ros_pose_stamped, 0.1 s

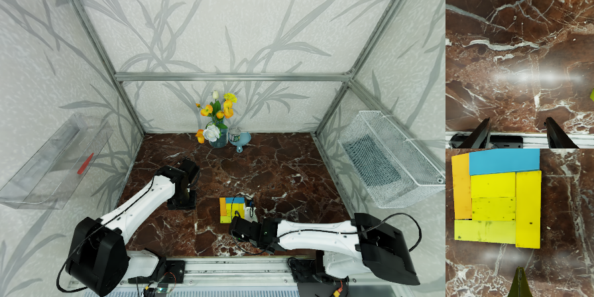R 144 -32 40, 39 17 -90, 2 -98 -18, 0. L 213 214 102, 0 3 -100, 2 -100 -3, 60. Camera -49 58 796, 64 0 -77, 0 -100 0
right_pose: {position: {x: 0.1442, y: -0.0317, z: 0.0396}, orientation: {x: -0.976, y: 0.010, z: -0.198, w: 0.091}}
right_gripper: {position: 0.0000}
left_pose: {position: {x: 0.2128, y: 0.2144, z: 0.1024}, orientation: {x: -1.000, y: -0.012, z: 0.001, w: 0.013}}
left_gripper: {position: 0.0596}

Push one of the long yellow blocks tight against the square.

right_pose: {position: {x: 0.1473, y: -0.0357, z: 0.0384}, orientation: {x: -0.975, y: 0.018, z: -0.205, w: 0.084}}
right_gripper: {position: 0.0005}
left_pose: {position: {x: 0.2096, y: 0.2122, z: 0.1019}, orientation: {x: -1.000, y: -0.004, z: 0.001, w: 0.003}}
left_gripper: {position: 0.0600}
